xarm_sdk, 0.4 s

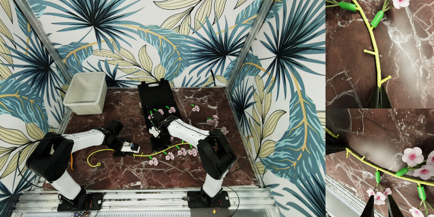R 227 -47 72, -16 37 -92, 34 -85 -40, 20. L 230 90 14, -12 -55 -83, -98 22 -1, 4. Camera -99 -74 880, 60 -2 -80, -2 -100 1
right.set_servo_cartesian([226.9, -47.1, 71.9, -156.4, 0.8, 21.9])
right.set_gripper_position(180)
left.set_servo_cartesian([230.1, 90.0, 14.0, -179.4, -34.0, -103.1])
left.set_gripper_position(40)

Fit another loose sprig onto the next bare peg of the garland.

right.set_servo_cartesian([254.2, -96.6, 79.0, -160.3, 2.6, 6.7])
right.set_gripper_position(184)
left.set_servo_cartesian([218.7, 98.2, 2.6, -182.6, -35.7, -102.4])
left.set_gripper_position(0)
